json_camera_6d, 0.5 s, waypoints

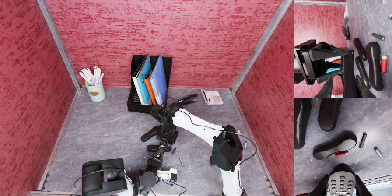R 93 234 856, -6 73 68, 90 33 -28, 45. L 66 277 812, 46 -59 67, -7 73 68, 42. Camera 910, 1 -65 -76
{"right": {"position": [0.093, 0.234, 0.856], "rotation": [0.423, -0.597, 0.682, 0.904, 0.325, -0.277], "gripper": 0.045}, "left": {"position": [0.066, 0.277, 0.812], "rotation": [0.887, 0.357, -0.294, -0.067, 0.727, 0.683], "gripper": 0.042}}

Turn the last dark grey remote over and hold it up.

{"right": {"position": [0.094, 0.231, 0.849], "rotation": [0.426, -0.602, 0.675, 0.902, 0.338, -0.268], "gripper": 0.000}, "left": {"position": [0.065, 0.277, 0.815], "rotation": [0.887, 0.363, -0.285, -0.076, 0.724, 0.686], "gripper": 0.000}}
